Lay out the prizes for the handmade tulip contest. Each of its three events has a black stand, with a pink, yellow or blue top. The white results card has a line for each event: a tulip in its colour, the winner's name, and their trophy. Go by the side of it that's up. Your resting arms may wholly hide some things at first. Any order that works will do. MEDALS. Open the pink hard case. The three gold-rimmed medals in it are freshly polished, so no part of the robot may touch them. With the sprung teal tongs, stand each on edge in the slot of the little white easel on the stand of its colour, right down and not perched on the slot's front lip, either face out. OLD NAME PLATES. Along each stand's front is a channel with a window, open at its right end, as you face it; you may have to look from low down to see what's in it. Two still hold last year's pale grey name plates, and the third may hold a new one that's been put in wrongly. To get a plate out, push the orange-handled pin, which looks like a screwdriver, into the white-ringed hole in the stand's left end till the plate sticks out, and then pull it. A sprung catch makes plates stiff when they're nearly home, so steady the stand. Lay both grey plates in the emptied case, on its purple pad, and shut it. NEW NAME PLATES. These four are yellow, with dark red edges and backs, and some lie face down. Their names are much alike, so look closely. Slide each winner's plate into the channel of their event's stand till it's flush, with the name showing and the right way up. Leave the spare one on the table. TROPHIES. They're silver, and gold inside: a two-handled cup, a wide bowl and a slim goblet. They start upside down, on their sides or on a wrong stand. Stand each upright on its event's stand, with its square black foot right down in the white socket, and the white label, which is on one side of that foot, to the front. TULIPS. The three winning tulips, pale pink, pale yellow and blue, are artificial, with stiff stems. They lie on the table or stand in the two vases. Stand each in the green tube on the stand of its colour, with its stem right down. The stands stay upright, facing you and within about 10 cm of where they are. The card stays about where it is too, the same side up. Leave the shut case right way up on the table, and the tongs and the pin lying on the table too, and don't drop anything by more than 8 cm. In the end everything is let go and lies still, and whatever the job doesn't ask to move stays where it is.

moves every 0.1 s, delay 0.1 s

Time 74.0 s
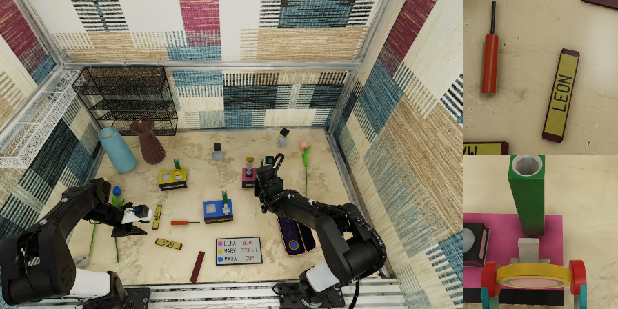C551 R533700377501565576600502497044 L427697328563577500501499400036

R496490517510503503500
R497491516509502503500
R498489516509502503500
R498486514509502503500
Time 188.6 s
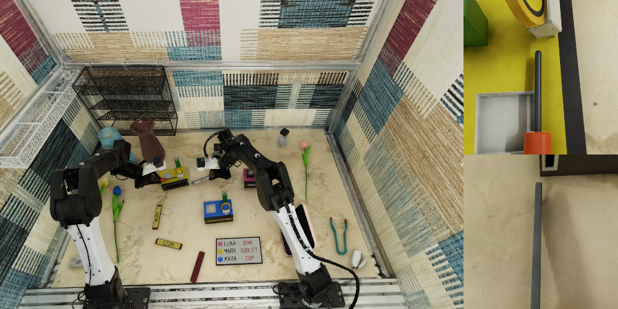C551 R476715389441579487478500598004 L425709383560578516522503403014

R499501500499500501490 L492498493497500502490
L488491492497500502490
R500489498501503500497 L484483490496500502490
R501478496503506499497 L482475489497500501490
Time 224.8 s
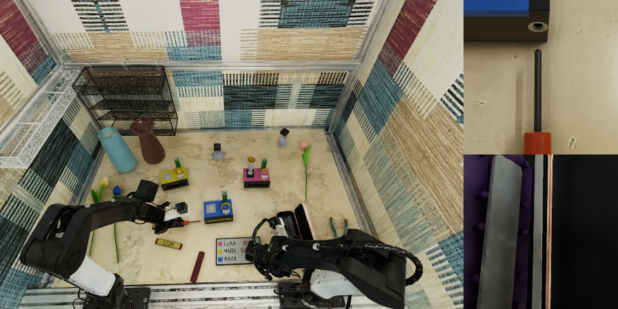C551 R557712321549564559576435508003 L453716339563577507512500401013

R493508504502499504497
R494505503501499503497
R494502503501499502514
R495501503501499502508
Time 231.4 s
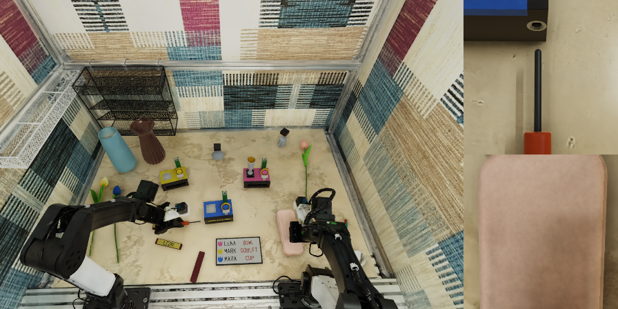C551 R554711329474590535596526507000 L453716339563577507512500401013

R498474506503498500500
R488474508505490500514
R480481511508482501513
R472498508507475501510
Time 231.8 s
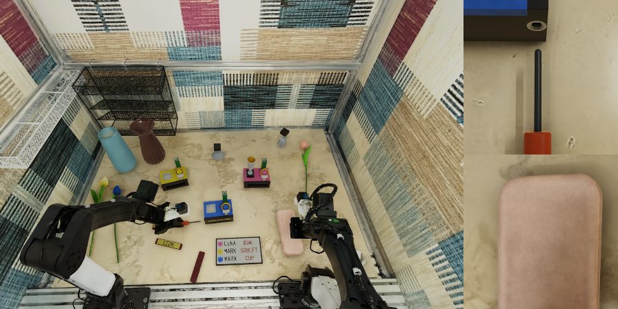C551 R553705331473589538596525510007 L453716339563577507512500401013

R470505508507472502500
R468505512509471502500
R467503516512470503500
R466502517513470504500
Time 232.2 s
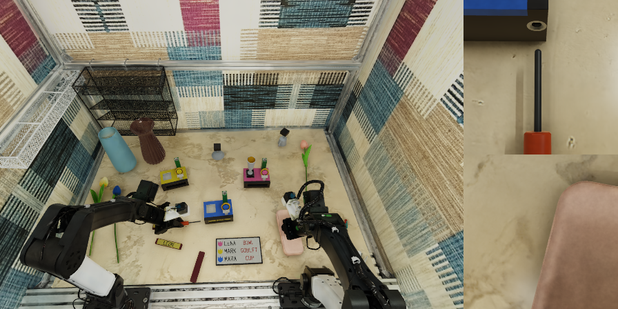C551 R546707331465589531591524533012 L453716339563577507512500401013

R466502518514469504500
R465501518514469505500
R464499519515469505500
R464497521515469506500
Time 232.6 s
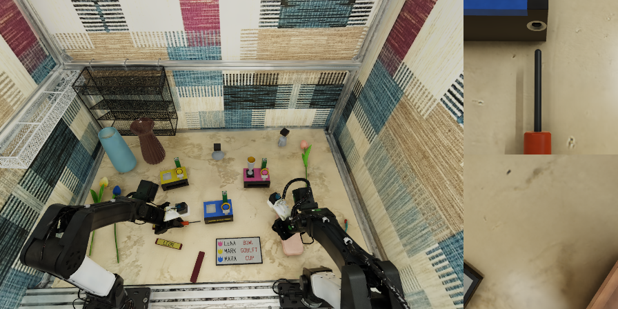C551 R538711333457587524578523557012 L453716339563577507512500401013

R463496521516469506500
R463497520515469506500
R463498517515469507500
R463499516514469507500
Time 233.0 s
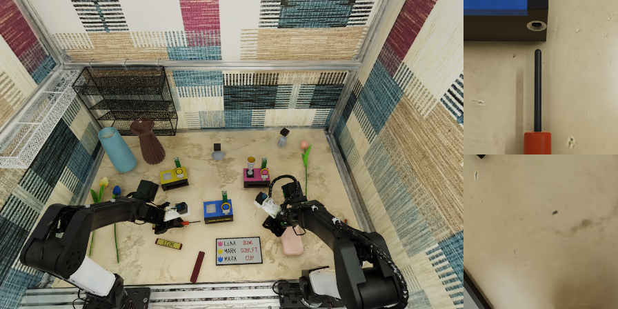C551 R529712336450585517559519578012 L453716339563577507512500401013

R463499515513468507500
R463500514513468507500
R463500513513468507500
R472499508510477507500
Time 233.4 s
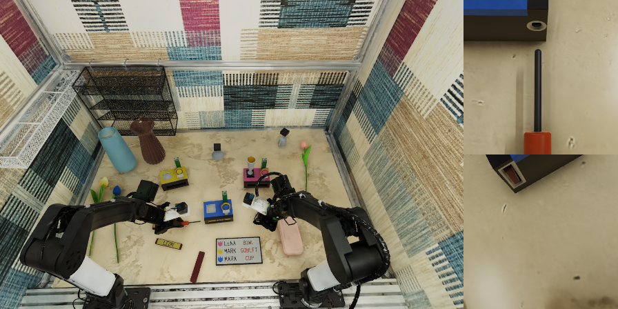C551 R520714340445583508534514593012 L453716339563577507512500401013

R474500506509478506500
R476500505508480506500
R475501505507479506500
R480501502504484506500
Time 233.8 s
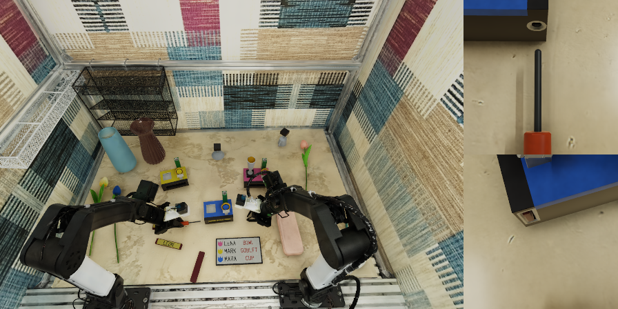C551 R515714343443582503516507599012 L453716339563577507512500401013

R483501499503486505500
R484501498502487505500
R483502497502486505500
R483503498502487505500
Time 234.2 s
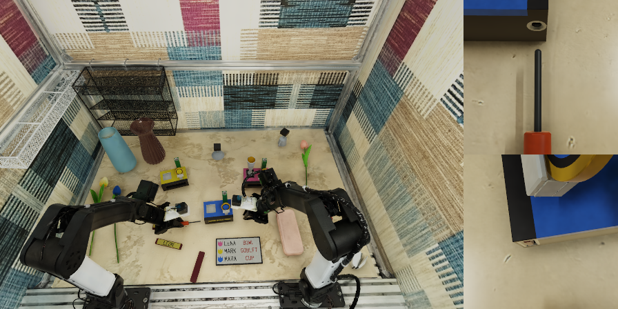C551 R511715345442582500503503600012 L453716339563577507512500401013

R483503497501487505500
R484503497501487505500
R487502497500490505500
R490501495500493505500
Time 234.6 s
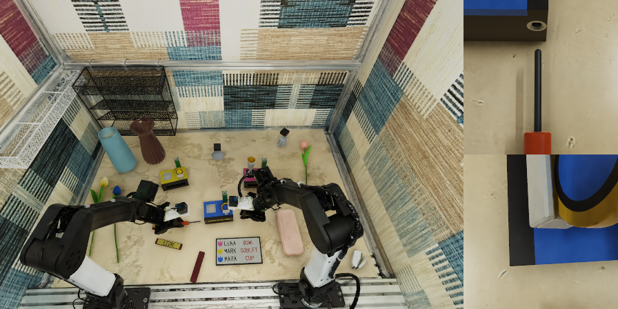C551 R509715346442582497495501600012 L453716339563577507512500401013

R491501494499495504500
R492501494499495504500
R492501494499495504500
R492501495499496504500
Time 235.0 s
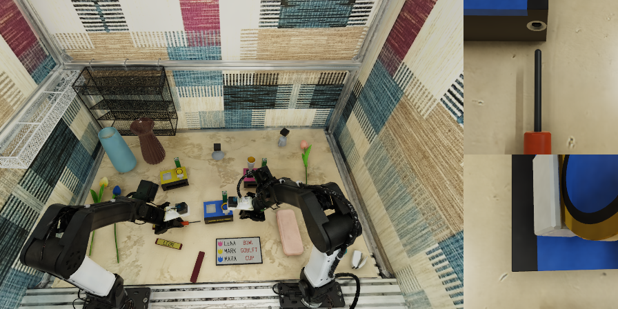C551 R508715346442581496493500600012 L453716339563577507512500401013

R493501496499497504500
R495501498499498503500
R497500500
R498500501
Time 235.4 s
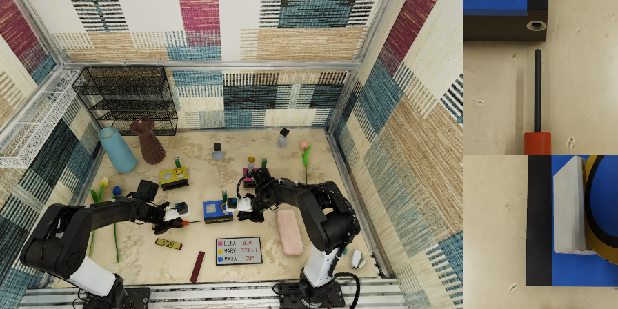C551 R506716344440580492490502599012 L453716339563577507512500401013

R499499502
R500500502
R500500501
hold
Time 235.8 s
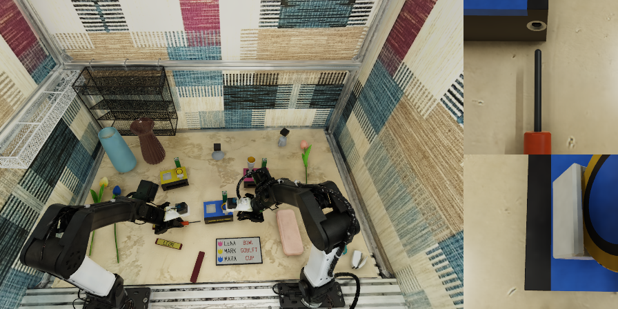C551 R506716344439579493489501599012 L453716339563577507512500401013

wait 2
R497500500 L503500500
R493500500 L506500500
R490500500 L508499501
R489500501 L509499503
R493500502 L509499504
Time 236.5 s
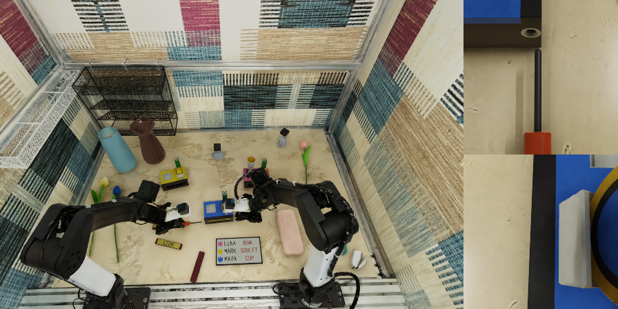C551 R504716344439579492488501599012 L454716338563577506510500401013

R497500503 L509499506
R500500503 L510499506
R500500503 L511499508
R500500503 L513499508
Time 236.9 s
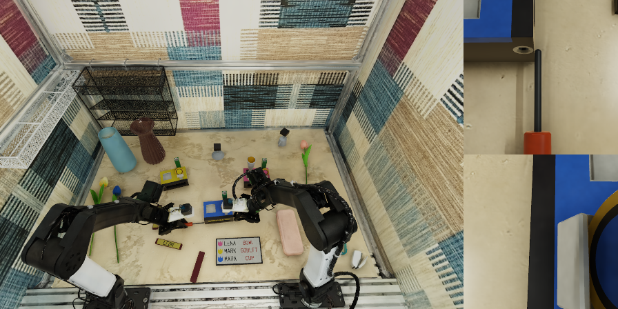C551 R502715344439579492489502599012 L457716338563577506510499400013

R501500503 L514499510
R501501502 L515499511
L516499512
L516499513
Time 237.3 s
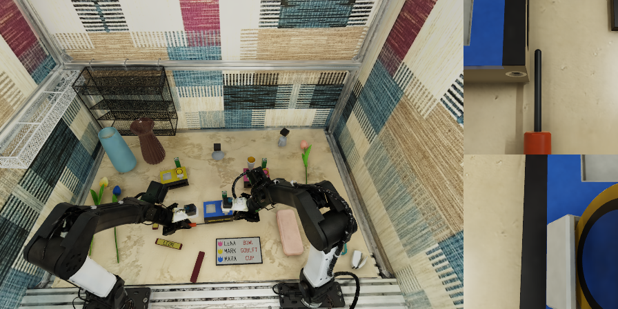C551 R502715345439579493489501599012 L461716337563577505509499400013

L516499513501498500490
L512499512
L507499511
R501501499499500500487 L504499510
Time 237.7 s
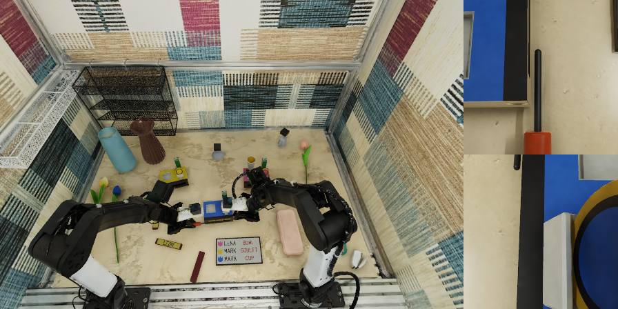C551 R502715345439579493490501599012 L464716338563577505509499400013

R501501499499500500487 L503500510
L503500510
L503499510
L503499508
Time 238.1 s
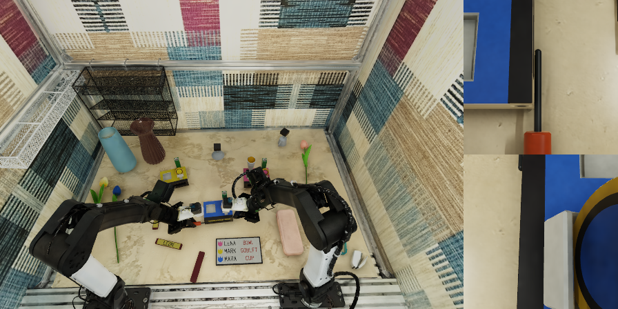C551 R502716345439579493490501599000 L465716339563577506510499401013

L502498506
R500500499 L498499505
R500501499 L494499503
L488500501
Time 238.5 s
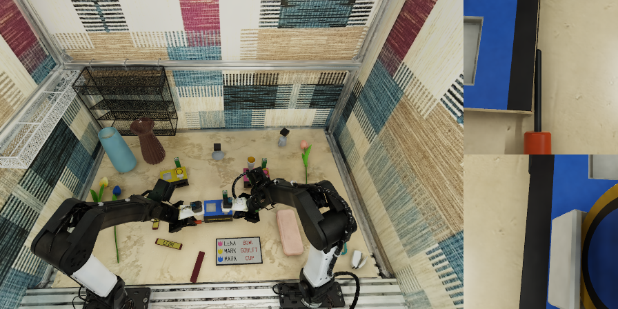C551 R502716345439579493490501599000 L465716340563577506511499401013

L482500499
L484500498
L485500493
L486500488498503500490
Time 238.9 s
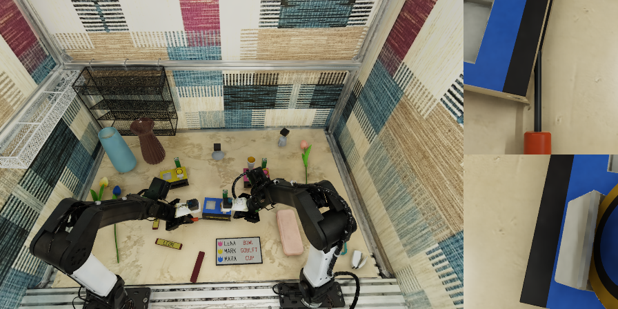C551 R502716345439579493490501599000 L461716343562578510513502401013

L485499487498502499490
L488499486498502499490
L490499486498502499490
L491499485497503499490
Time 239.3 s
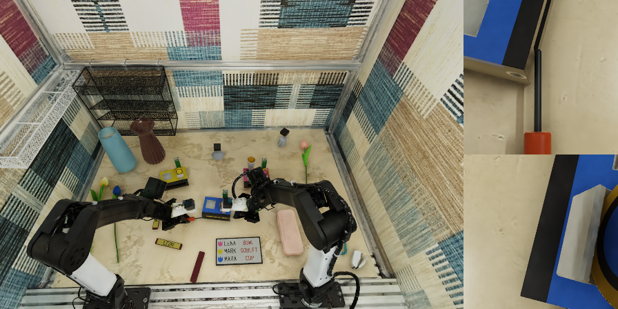C551 R502716345439579493490501599000 L458716343562578510513503401013

L489500485497503498490
L489500484496503498490
L491499484497503498490
L494499483497503498490
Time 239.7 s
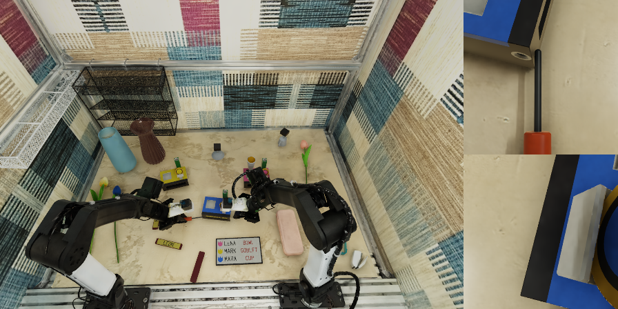C551 R502716345439579493490501599000 L455716343561578511513503401013

L497498483497503498490
L498499484496503497490
L499499484496502497490
L499499485496502497490
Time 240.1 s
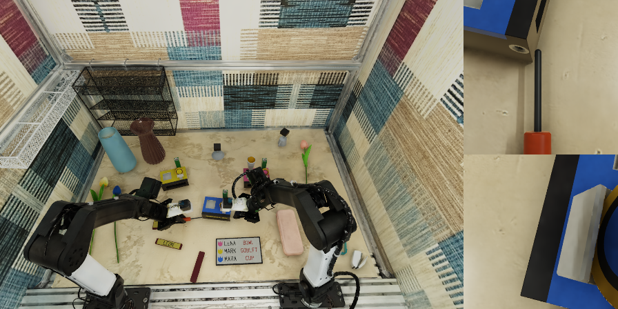C551 R502716345439579493490501599000 L454716343561578511513503401013

L499499485496502498490
L499499487497502498490
L500499492
L500500495
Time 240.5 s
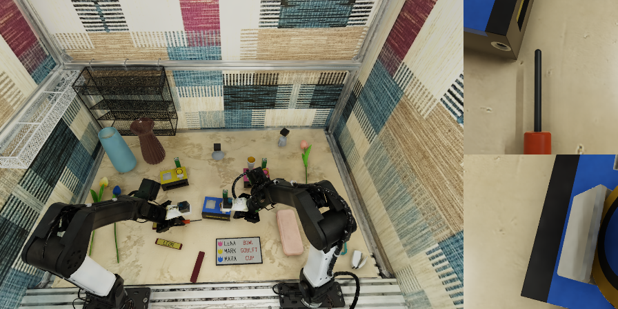C551 R502716345439579493490501599000 L454716340562578508511501401013

hold
hold
hold
hold
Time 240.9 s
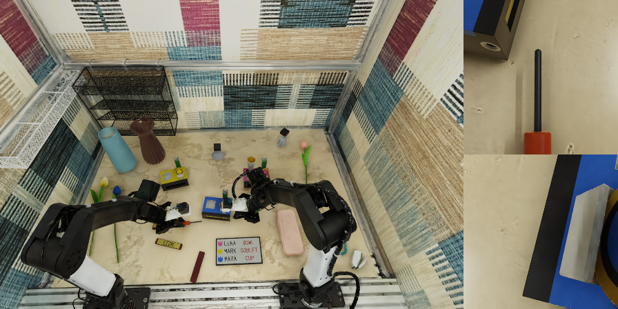C551 R502716344439579492490501599000 L454716339563577507511500401013

hold
R499500500501507500514 L496500505500502500490
R497500500501513500513 L493500508500504500490
R496497500501519500510 L494500514500507500490
R493490507504521501500 L498500518500510500490
R493486514507517501500 L501501513500509500490
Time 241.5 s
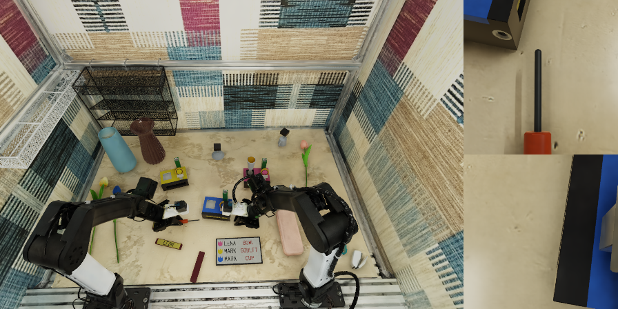C551 R503719340439579495500507600012 L452716341563577505508500400013

R495488516507512501500 L501501510499509500490
R497490515506508500500 L501502507499509500490
R499492511505505499500 L501502509498509500490
R499492509505503499500 L501502506498506500490
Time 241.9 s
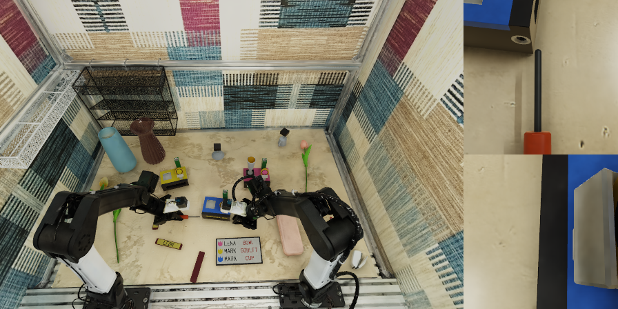C551 R501718342438579502511506599012 L452715346564577501498502400013

R499492508505502499500 L501502506498506500490
R499492507505501500500 L500502505498506500490
R499494506504501500500 L500503508498507500490
R499497504 L500503509498507500490
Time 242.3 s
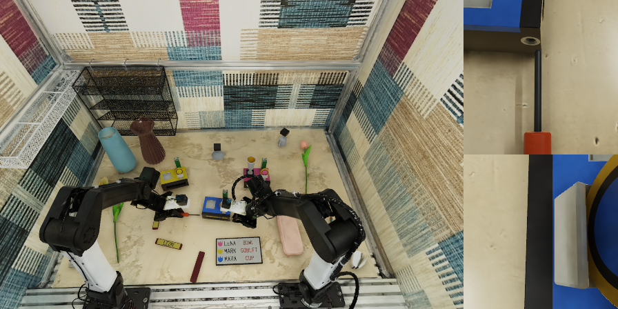C551 R501716343439579506512502599012 L452715348563577498493502400013

L501503505497505500490
L501503501497503500490
L501503498497502500490
L501503499
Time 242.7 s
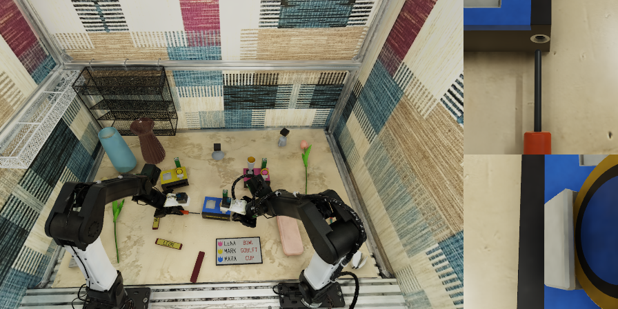C551 R501716344439579507513501599012 L452715350563577495489503401013

L501503500
L501503500
L501502501
hold
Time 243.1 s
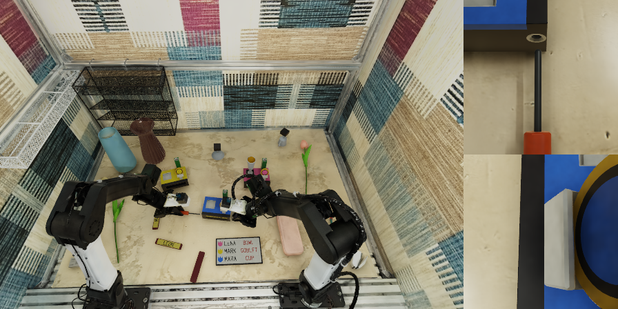C551 R501716344439579507513501599012 L452716350563577493488501401013

hold
hold
hold
hold
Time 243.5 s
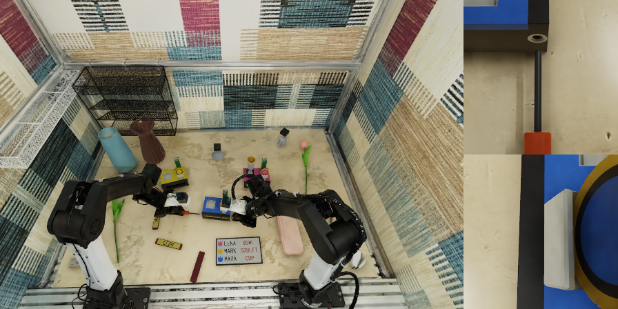C551 R501716344439579507513501599012 L452716350563577493488500401013

R497499500 L503500500
R494498500 L506500499
R494498500 L508500499
R496499501 L508500500
R499499503 L509500500
R500500503 L509500501
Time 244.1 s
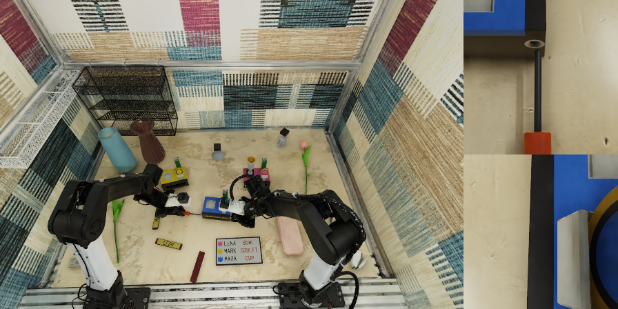C551 R500715343439579507512501599012 L453716349563577492488499401013

R500500503 L507500502
R500500503 L505500502
R500500502 L503500502
L503500501
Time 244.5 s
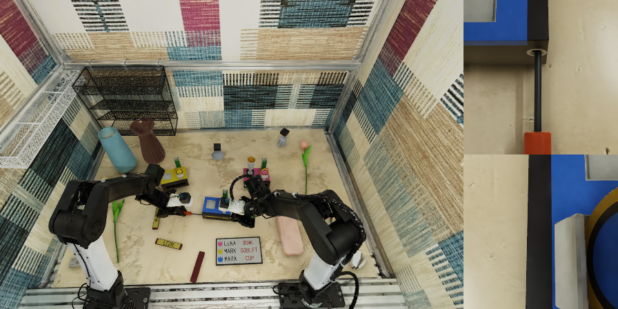C551 R500715343439579507512501599012 L454716349563577492488499401013

L503500501
L503500501
L502500500
hold
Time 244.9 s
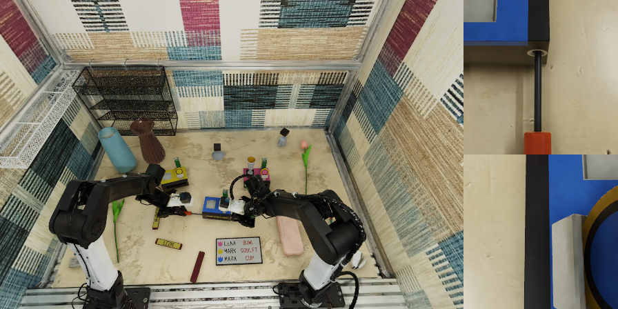C551 R500715344439579508513500599012 L455716349563577492489499401013

hold
hold
L499499499
L499499499
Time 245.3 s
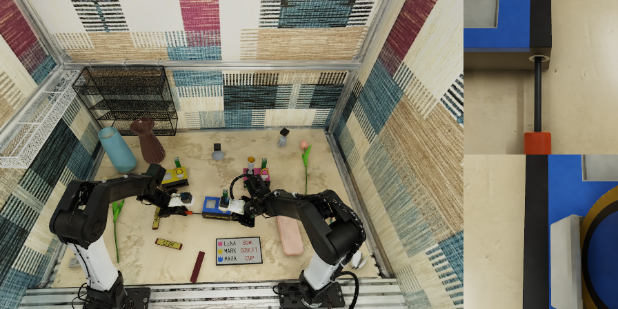C551 R500715344439579508513500599012 L455716350563577493488501401013

L499499499
R500501500 L501499498
R500502500 L504499498
L508499498
L512498499
L513498499
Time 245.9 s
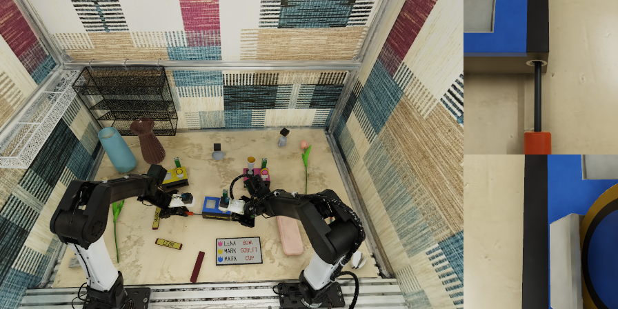C551 R500716344439579508513500599012 L456716349563577493489500401013

L514498499
L514498500
L514498500
L509498501
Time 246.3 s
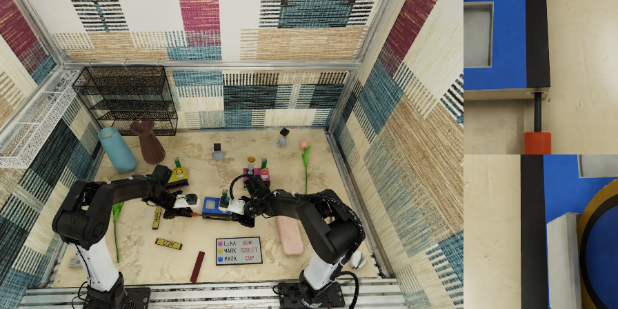C551 R500716344439579508513500599012 L461716348563577492488499401013

L504499502
R500499500500499500487 L500499502
R499499500500499500487 L500499503
L500499502
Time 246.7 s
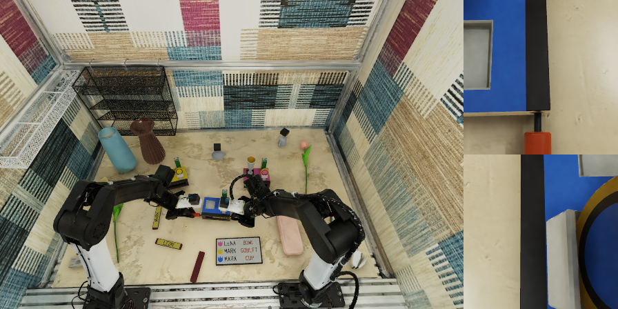C551 R500716344439579507512500599003 L463716348564577491488499401013

L500499502
L500499502
R500500501 L497499502
L495499503
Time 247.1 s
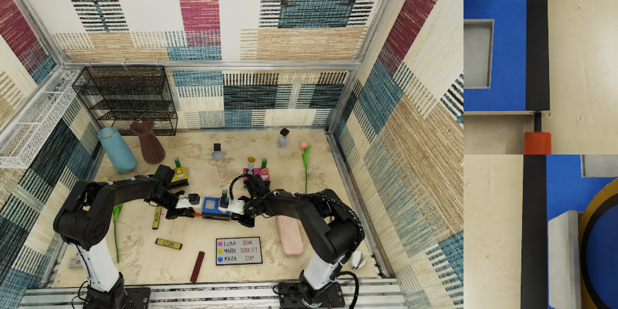C551 R500716344439579507512501599003 L462716348563577492489499401013

L494499502
L493499502
L487499502
L481500504
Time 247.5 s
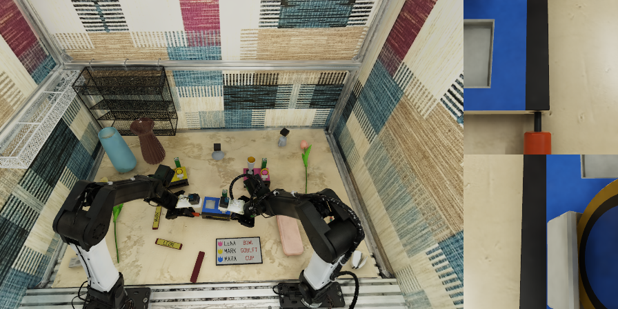C551 R499716344439579507512500599003 L462716348563577492489500401013

L478500503
L480500501
L484499500
L489499499
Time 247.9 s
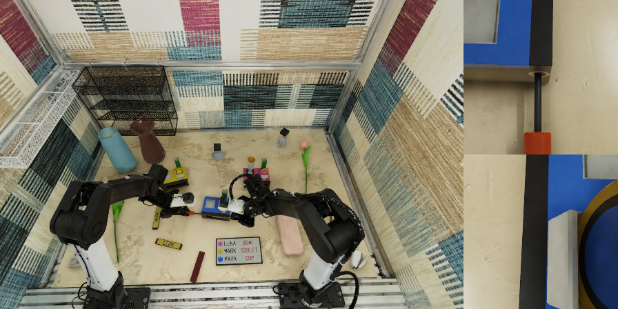C551 R499716344439579507512500599003 L456716350563578494490500401013

L491499499
L491498500
L489498500
L488498500
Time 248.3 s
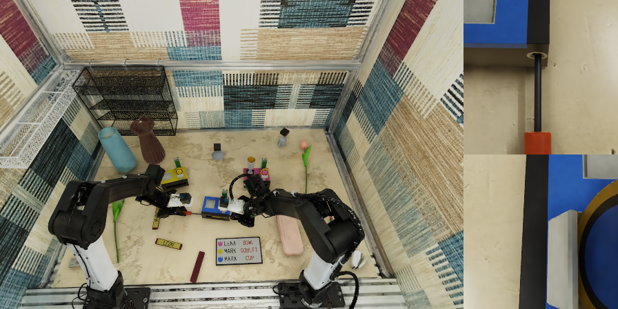C551 R499716344439579507512500599003 L454716350563578494489501401013

L490498500
L493498500
L496498501
L498498501
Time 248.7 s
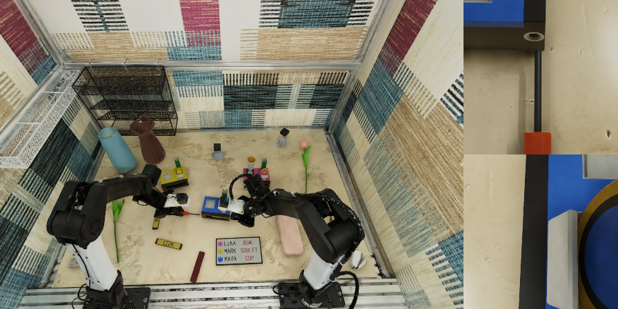C551 R499716344439579507512500599003 L451716350562578493489501401013

L498498501
L498498501
L498498501
L499498502
